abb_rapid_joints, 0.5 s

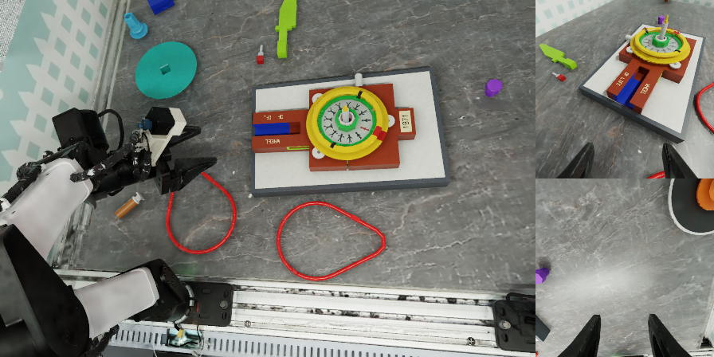R joints -14 119 107 -79 -1 -4, 384 -397 128, -2 2 -100, -18 -98 -1, 44. L joints 24 75 32 -33 61 76, 254 259 110, 47 -74 -47, -85 -53 -2, 58. Camera -1 3 712, 31 21 -93, 7 -98 -20
T_ROB_R: MoveAbsJ [-13.9,119.2,107.4,-79.4,-1.0,-4.4], vmax, fine, tool0;
T_ROB_R: g_MoveTo 43.7;
T_ROB_L: MoveAbsJ [23.8,75.1,32.4,-33.1,61.1,75.9], vmax, fine, tool0;
T_ROB_L: g_MoveTo 57.9;

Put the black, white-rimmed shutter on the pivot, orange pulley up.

T_ROB_R: MoveAbsJ [-22.2,130.9,123.0,-73.3,-2.5,-17.1], vmax, fine, tool0;
T_ROB_L: g_MoveTo 58.6;
